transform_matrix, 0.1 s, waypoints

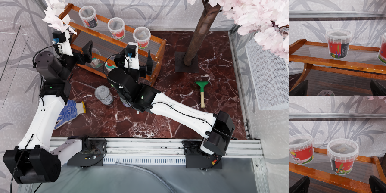R 360 34 335, 98 -15 -11, -15 -99 2, 93. L 425 276 314, 96 -26 -12, -25 -97 2, 92. Camera 20 -3 855, 29 1 -96, 1 -100 0
right matrix: 0.108 -0.147 0.983 0.360 0.001 -0.989 -0.148 0.034 0.994 0.017 -0.107 0.335; gripper: 0.093
left matrix: 0.118 -0.255 0.960 0.425 -0.006 -0.967 -0.256 0.276 0.993 0.024 -0.115 0.314; gripper: 0.092

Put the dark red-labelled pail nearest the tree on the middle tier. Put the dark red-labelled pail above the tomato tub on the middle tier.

right matrix: 0.111 -0.146 0.983 0.360 0.007 -0.989 -0.147 0.034 0.994 0.023 -0.109 0.336
left matrix: 0.139 -0.236 0.962 0.452 -0.003 -0.971 -0.238 0.269 0.990 0.030 -0.136 0.324; gripper: 0.093
